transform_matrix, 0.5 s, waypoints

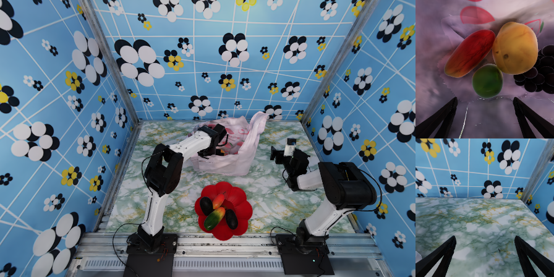R 423 -312 115, 97 -2 -24, -2 -100 2, 92. L 360 72 86, 15 1 -99, -18 -98 -3, 91. Camera -136 78 842, 65 0 -76, 0 -100 0
right matrix: 0.243 -0.017 0.970 0.423 0.015 -1.000 -0.022 -0.312 0.970 0.019 -0.243 0.115; gripper: 0.092
left matrix: 0.973 -0.175 0.151 0.360 -0.178 -0.984 0.005 0.072 0.147 -0.032 -0.989 0.086; gripper: 0.091

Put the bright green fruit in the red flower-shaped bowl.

right matrix: 0.242 -0.017 0.970 0.423 0.015 -1.000 -0.021 -0.312 0.970 0.019 -0.242 0.115
left matrix: 0.966 -0.203 0.158 0.374 -0.203 -0.979 -0.014 0.067 0.157 -0.019 -0.987 0.032; gripper: 0.092
